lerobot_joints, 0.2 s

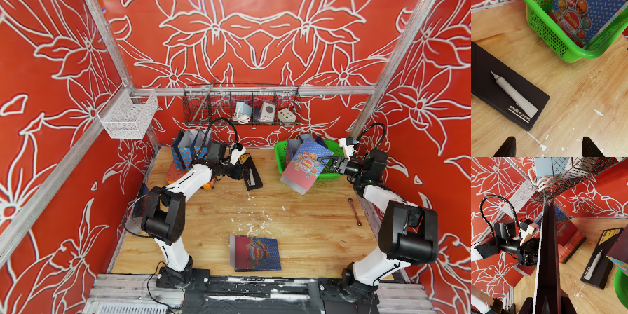R joints -12 95 57 33 -80 42, 401 -220 275, 39 92 -1, 63 -27 -73, 24. L joints -18 98 73 -21 30 3, 410 90 173, 42 -66 -62, -62 -71 33, 51. Camera -151 72 881, 67 6 -74, 7 -100 -2
{"right_j1.pos": -11.6, "right_j2.pos": 94.6, "right_j3.pos": 57.2, "right_j4.pos": 33.2, "right_j5.pos": -79.9, "right_j6.pos": 42.5, "right_grip.pos": 25, "left_j1.pos": -17.9, "left_j2.pos": 98.3, "left_j3.pos": 73.1, "left_j4.pos": -21.5, "left_j5.pos": 30.3, "left_j6.pos": 3.4, "left_grip.pos": 54}

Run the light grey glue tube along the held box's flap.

{"right_j1.pos": -13.0, "right_j2.pos": 97.4, "right_j3.pos": 62.8, "right_j4.pos": 29.8, "right_j5.pos": -75.7, "right_j6.pos": 47.1, "right_grip.pos": 21, "left_j1.pos": -21.0, "left_j2.pos": 98.5, "left_j3.pos": 72.6, "left_j4.pos": -17.6, "left_j5.pos": 19.4, "left_j6.pos": -3.3, "left_grip.pos": 53}
